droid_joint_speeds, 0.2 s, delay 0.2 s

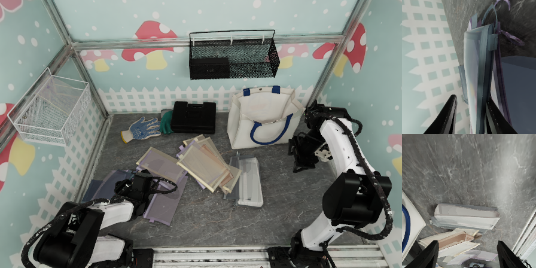R joints -8 95 91 -87 -9 84, 287 -314 195, 1 16 -99, -100 4 -1, 69. L joints -18 75 15 9 -54 41, 262 367 58, 57 67 -48, -27 -40 -88, 29. Camera -150 27 886, 64 0 -77, -1 -100 -1

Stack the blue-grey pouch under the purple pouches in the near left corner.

[0.00, 0.00, 0.00, 0.00, 0.00, 0.00, 0.24, -0.56, -0.18, 0.19, -0.99, -0.25, -0.78, 0.67]
